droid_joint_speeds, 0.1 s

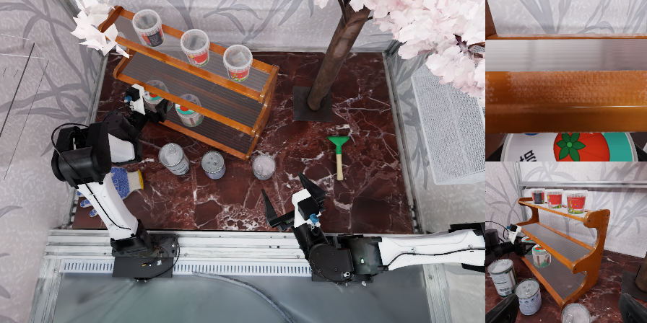R joints 95 39 28 1 69 9, 139 -94 278, 90 42 -6, 42 -91 1, 93. L joints 12 126 45 76 35 3, 494 305 85, 91 -41 -7, -41 -91 0, 84. Camera 20 -3 855, 29 1 -96, 1 -100 0

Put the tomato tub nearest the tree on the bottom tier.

[-0.10, 0.16, 0.06, 0.05, -0.07, 0.02, 0.00, 0.01, 0.04, 0.00, -0.01, 0.01, -0.03, 0.54]
